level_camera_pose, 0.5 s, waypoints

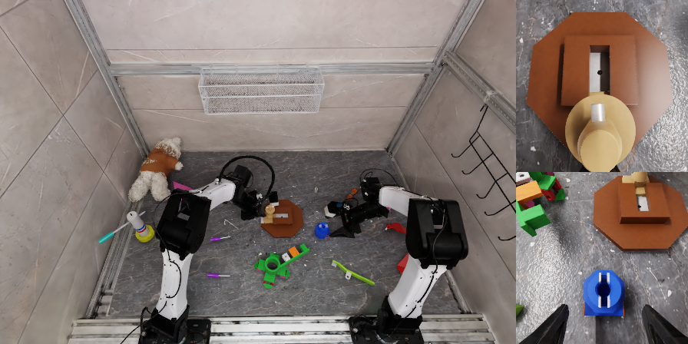R 264 839 449, -71 71 -1, -2 0 100, 71. L 17 860 507, 59 81 0, 1 0 -100, 0. Camera 897, 0 77 64, 100 0 0
R566710362429571499498500600071 L504715377559581500501500400000

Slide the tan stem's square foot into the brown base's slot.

L508715377558581500501500400000
